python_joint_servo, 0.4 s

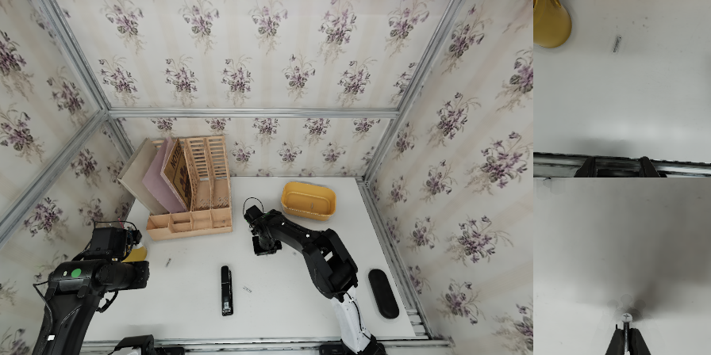R joints 36 126 93 -55 2 28, 336 -48 24, 7 0 -100, 16 -99 2, 3. L joints 4 56 64 -79 1 0, 181 314 211, 33 3 -94, 7 -100 -1, 28. Camera -63 -26 883, 68 -3 -73, -2 -100 2
right.servo_j([0.636, 2.201, 1.625, -0.964, 0.038, 0.494])
right.gripper.move(0.003)
left.servo_j([0.062, 0.969, 1.109, -1.377, 0.009, 0.003])
left.gripper.move(0.028)

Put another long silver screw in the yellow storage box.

right.servo_j([0.636, 2.162, 1.657, -1.016, 0.037, 0.494])
right.gripper.move(0.000)
